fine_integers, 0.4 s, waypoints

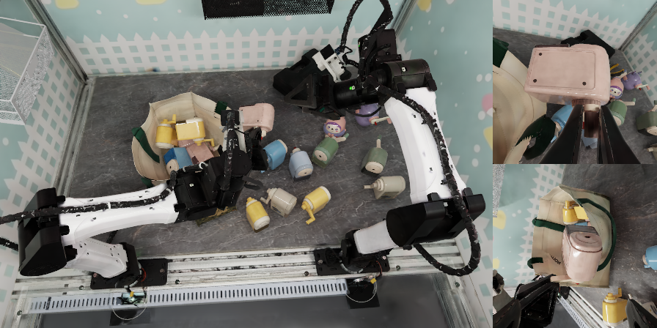R 289 -148 337, 26 80 -54, 26 -60 -76, 85. L 248 -45 290, 91 -38 -17, -30 -88 37, 10. Camera -158 1 873, 49 -3 -87, -6 -100 0
28879,-14841,33697,-21714,-1469,-4394,8547,24829,-4494,28967,20869,-154,16207,1020

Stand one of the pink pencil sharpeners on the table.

28863,-14811,33697,-21714,-1469,-4394,8514,23940,-7051,31632,18502,2414,15772,0
